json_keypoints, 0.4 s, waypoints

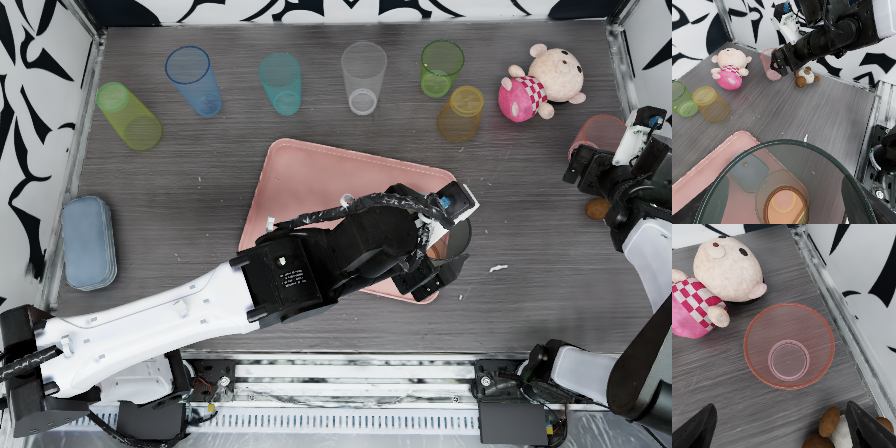R 361 -435 112, 72 -18 -67, -26 -97 -2, 89. L 184 -115 280, 40 -74 -54, -88 -48 0, 82. Camera 2 1 873, 31 3 -95, 0 -100 -3
{"right": {"points": [274.0, -413.3, 191.8, 374.8, -382.6, 112.7, 346.5, -487.8, 110.8]}, "left": {"points": [136.3, -26.1, 344.5, 139.5, -139.2, 279.7, 229.2, -90.7, 279.7]}}

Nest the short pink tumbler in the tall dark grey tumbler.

{"right": {"points": [282.3, -421.6, 197.6, 386.0, -393.2, 121.0, 356.5, -499.1, 120.7]}, "left": {"points": [135.4, -29.3, 347.8, 144.6, -142.9, 287.2, 227.6, -96.5, 287.4]}}
